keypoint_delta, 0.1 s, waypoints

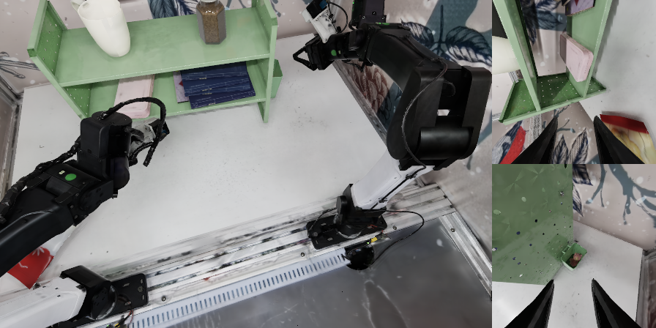R 157 490 625, -62 55 56, 68 1 74, 50. L -296 496 366, -37 43 82, 19 90 -39, 52. Camera 714, 0 87 49, 100 0 0

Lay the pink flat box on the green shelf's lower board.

R500499500503500504497501497 L499501495498502498500502500
